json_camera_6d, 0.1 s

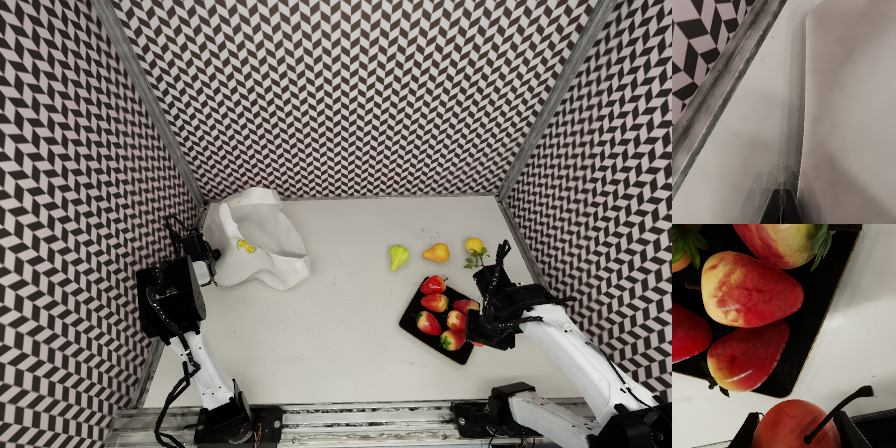R 352 285 781, 2 59 81, 95 23 -19, 41. L -416 118 1031, -27 -5 96, 91 -32 24, 2. Camera 889, -2 -63 -77
{"right": {"position": [0.352, 0.285, 0.781], "rotation": [0.297, -0.775, 0.558, 0.955, 0.232, -0.187], "gripper": 0.041}, "left": {"position": [-0.416, 0.118, 1.031], "rotation": [-0.298, -0.945, -0.132, 0.914, -0.322, 0.245], "gripper": 0.002}}

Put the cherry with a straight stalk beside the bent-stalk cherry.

{"right": {"position": [0.392, 0.288, 0.794], "rotation": [0.248, -0.774, 0.583, 0.968, 0.182, -0.170], "gripper": 0.000}, "left": {"position": [-0.414, 0.118, 1.031], "rotation": [-0.298, -0.945, -0.133, 0.916, -0.322, 0.238], "gripper": 0.000}}
